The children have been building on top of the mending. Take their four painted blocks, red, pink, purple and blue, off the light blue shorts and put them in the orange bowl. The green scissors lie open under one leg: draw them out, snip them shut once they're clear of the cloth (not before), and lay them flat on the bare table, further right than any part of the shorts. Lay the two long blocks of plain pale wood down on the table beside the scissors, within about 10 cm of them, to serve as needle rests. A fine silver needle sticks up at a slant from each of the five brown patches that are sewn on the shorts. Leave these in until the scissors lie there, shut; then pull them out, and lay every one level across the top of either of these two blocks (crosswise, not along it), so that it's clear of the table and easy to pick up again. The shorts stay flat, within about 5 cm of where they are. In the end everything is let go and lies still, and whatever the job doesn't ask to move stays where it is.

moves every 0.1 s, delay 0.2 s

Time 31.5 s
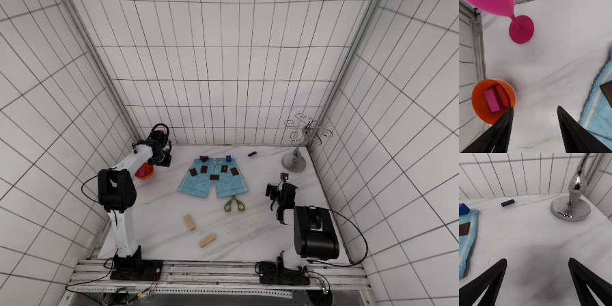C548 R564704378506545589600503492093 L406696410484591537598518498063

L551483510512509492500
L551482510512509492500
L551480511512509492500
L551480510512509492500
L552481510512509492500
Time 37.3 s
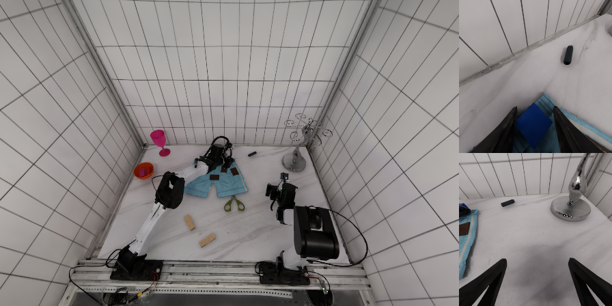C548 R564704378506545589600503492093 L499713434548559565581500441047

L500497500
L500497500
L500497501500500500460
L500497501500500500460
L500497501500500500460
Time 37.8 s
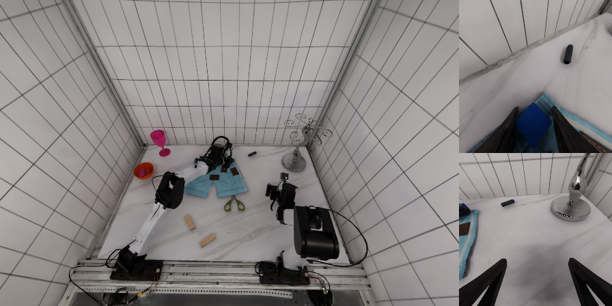C548 R564704378506545589600503492093 L499713434548559565581500441044

L500499500500500500460
L500501500500500500460
L500489500
L500476500
L497462500500499500490
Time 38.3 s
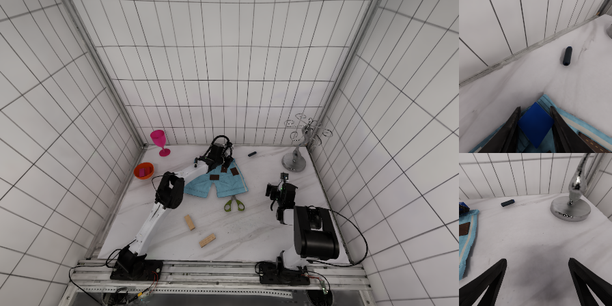C548 R564704378506545589600503492093 L499712434548560565580500441041

L494452501
L486458498501495500490
L479462497501492499490
L465466495502487499490
L456466497503483498490
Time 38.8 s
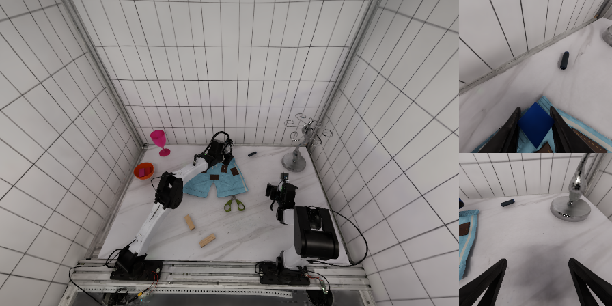C548 R564704378506545589600503492093 L498706433546562563581500441041

L450465500505480497490
L449462505508478496490
L449462505509478496490
L449463504509478496490
L449464502508478496490
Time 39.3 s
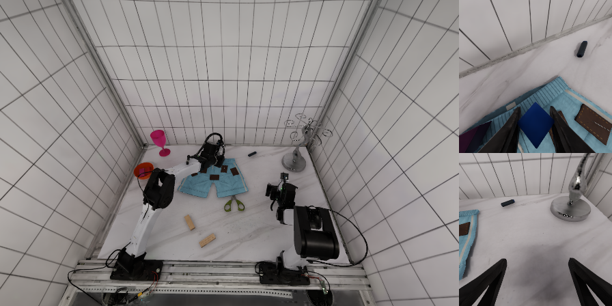C548 R564704378506545589600503492093 L484706428533566567589500455041

L448465501508477496490
L448466500508477497490
L448468499508477497490
L447469499508477497490
L446471498507477497490
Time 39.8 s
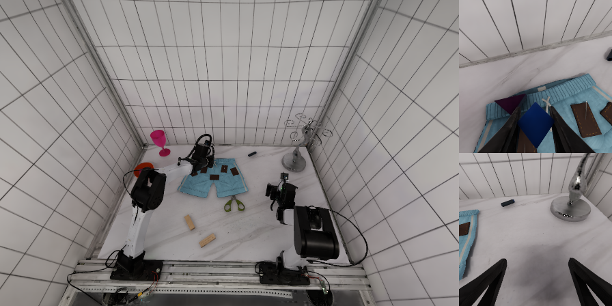C548 R564704378506545589600503492093 L466704426517565574597501477041

L445471497507477498490
L445472495507477498490
L446473494507478498490
L445474493507478498490
L445475493506477499490
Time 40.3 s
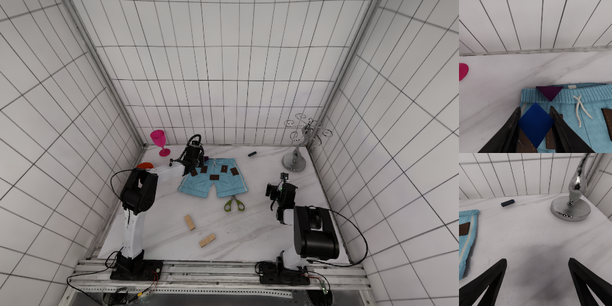C548 R564704378506545589600503492093 L449702424499564577600502500041

L445475492506477499490
L445476491506477499490
L444479487505478500490
L443481486504478500490
L443482485503477501490
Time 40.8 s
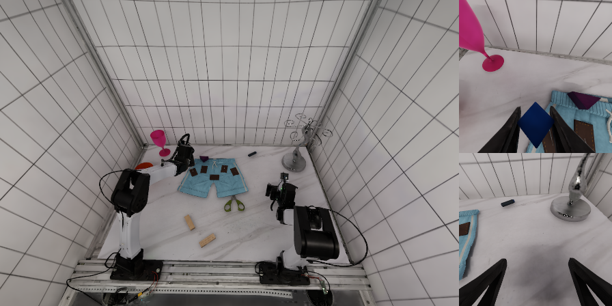C548 R564704378506545589600503492093 L429699422480562576597501525041

L444483485503477501490
L444483484503477501490
L444484482502478501490
L444484481502478501490
L444483480502478502490
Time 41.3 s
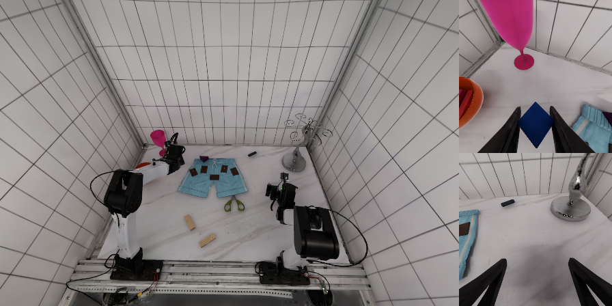C548 R564704378506545589600503492093 L413698420464562570589500545041

L445484480502478502490
L446483480502478502490
L446482480503478502490
L449480482503479502490
L455478485504481502490
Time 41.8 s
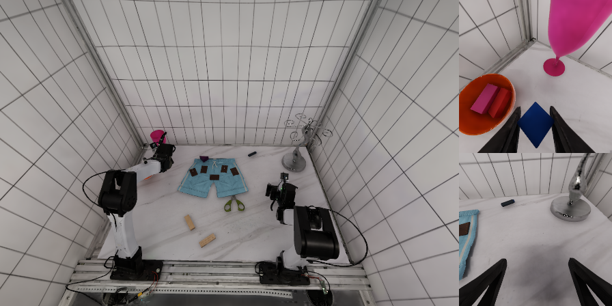C548 R564704378506545589600503492093 L394699416449563559576501565041

L462477488504483503490
L474480489504487503490
L477483489503489503490
L478486489502490503490
L477486490502490503490
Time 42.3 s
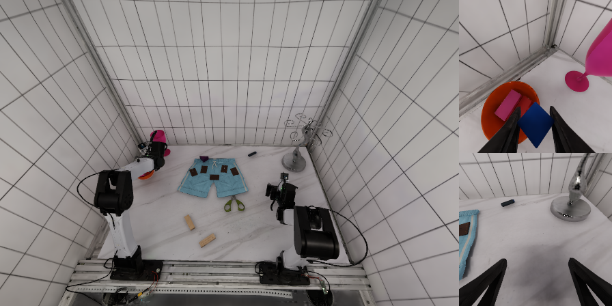C548 R564704378506545589600503492093 L382696413440562550564500577041

L478486491502490503490
L480487491501491503490
L482489491501492503490
L481491490500492503490
L481493490500492503490
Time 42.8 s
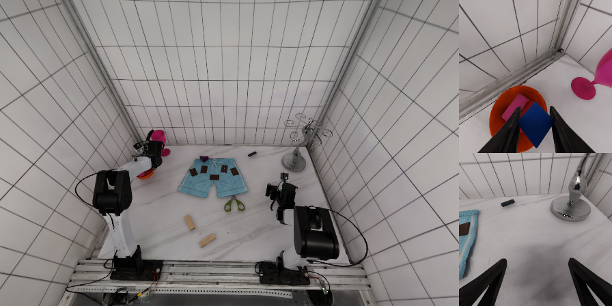C548 R564704378506545589600503492093 L377695412437561547559499581041

L484492491500493503490
L488493492500494503490
L490494492500495503490
L491494493500495503490
L491494493500495503490
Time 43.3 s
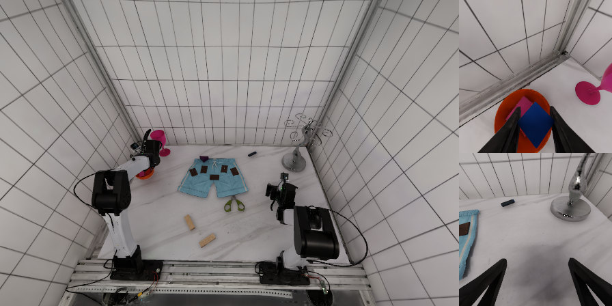C548 R564704378506545589600503492093 L374694411435562545556499583041

L491494493500495504490
L492495494500496503490
L494496496500497502490
L496497497
L499497499
